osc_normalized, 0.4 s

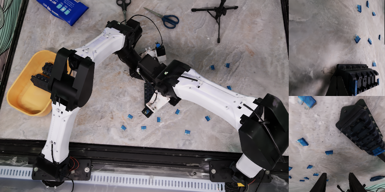R 267 -71 74, 25 -11 -96, 69 72 10, 35. L 331 0 19, -41 -57 -71, -81 -12 57, 0. Camera -2 -5 845, 31 3 -95, 1 -100 -3

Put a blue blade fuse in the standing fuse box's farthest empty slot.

[0.009, -0.004, -0.133, -0.026, 0.011, 0.033, 0.21, 0.000, 0.000, 0.000, 0.000, 0.000, 0.000, 1.00]
